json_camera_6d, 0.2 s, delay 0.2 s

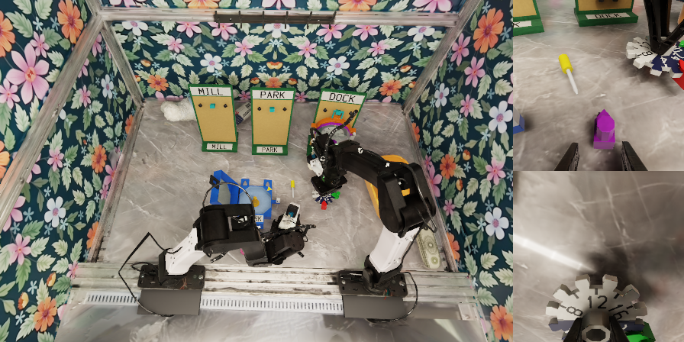R 234 74 1044, 1 52 85, 90 -38 22, 21. L 128 153 1038, 39 -56 73, 91 35 -22, 32. Camera 990, 0 -51 -86
{"right": {"position": [0.234, 0.074, 1.044], "rotation": [-0.437, -0.766, 0.471, 0.899, -0.378, 0.219], "gripper": 0.021}, "left": {"position": [0.128, 0.153, 1.038], "rotation": [0.126, -0.753, -0.646, 0.911, 0.345, -0.225], "gripper": 0.032}}

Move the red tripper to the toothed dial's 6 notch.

{"right": {"position": [0.234, 0.074, 1.044], "rotation": [0.034, -0.854, 0.519, 0.999, 0.024, -0.025], "gripper": 0.010}, "left": {"position": [0.129, 0.161, 1.013], "rotation": [0.123, -0.741, -0.660, 0.908, 0.352, -0.226], "gripper": 0.032}}
